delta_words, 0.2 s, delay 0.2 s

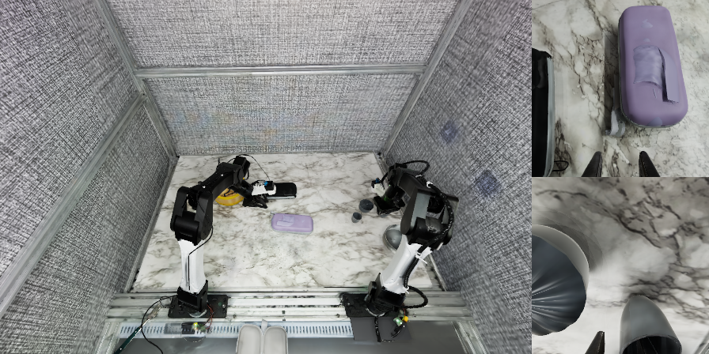R 484 842 491, 5 100 1, 98 -5 17, 23. L -21 787 508, 68 72 -11, -13 -3 -99, 26. Camera 885, -2 77 64, 100 2 0

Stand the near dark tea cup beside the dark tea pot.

R right 6 up 57 near 13 tipaway 0 close 1 L right 0 tipaway 0 open 1
